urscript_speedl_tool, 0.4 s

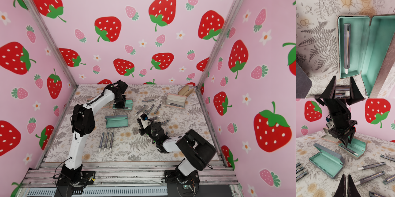R -41 758 451, -65 17 74, 75 0 66, 5. L -175 816 615, 5 96 29, 9 -29 95, 23. Camera 893, 2 76 65, 100 -3 0

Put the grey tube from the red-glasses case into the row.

speedl(in_tool([0.000, 0.000, 0.000, 0.00, 0.00, 0.00]), a=5) # right
rq_move(244) # right
speedl(in_tool([0.000, 0.001, 0.001, 0.00, 0.02, 0.00]), a=5) # left
rq_move(195) # left
